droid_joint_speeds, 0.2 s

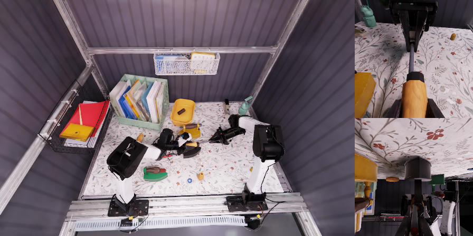R joints 0 115 77 -65 -58 73, 326 -166 99, -12 85 -52, -99 -14 -1, 7. L joints -33 109 45 37 44 19, 303 -41 98, 15 -94 -30, -99 -16 1, 28. Camera -118 57 883, 63 -2 -78, -4 -100 0

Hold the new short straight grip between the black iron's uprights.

[0.00, 0.00, -0.01, 0.02, 0.00, 0.02, 1.00, 0.00, 0.00, 0.00, 0.00, 0.00, 0.00, 0.80]
